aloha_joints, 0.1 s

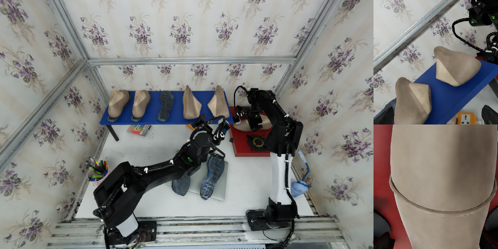R joints -5 140 133 -78 13 -91, 484 -368 94, 8 -22 -97, 99 -5 9, 94. L joints -56 98 62 35 -31 35, 356 -66 282, 91 -41 -1, -34 -73 -59, 94. Camera -74 83 789, 64 -6 -76, -8 -100 1
[-0.984, 1.711, 1.075, 0.619, -0.538, 0.609, 1.00, -0.084, 2.439, 2.315, -1.370, 0.233, -1.584, 0.99]

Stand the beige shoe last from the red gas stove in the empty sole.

[-1.138, 1.803, 1.023, 0.939, -0.681, 0.856, 1.00, -0.091, 2.441, 2.260, -1.279, 0.221, -1.590, 1.00]
